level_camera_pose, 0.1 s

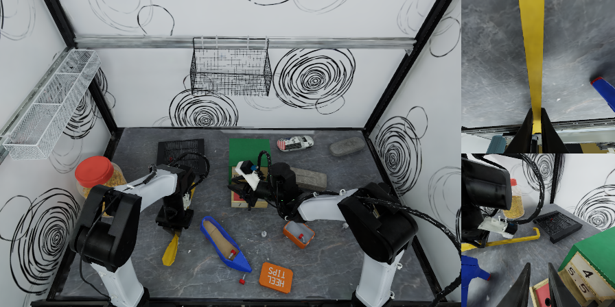R 14 727 481, -87 28 40, 41 0 91, 26. L -166 812 349, -4 97 -22, 98 -1 -21, 13. Camera 861, 1 76 64, 100 -1 0
R504682370413528540541500591026 L459703337496597478598499479013

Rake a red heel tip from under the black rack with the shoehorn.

L461706340497597477599500487000
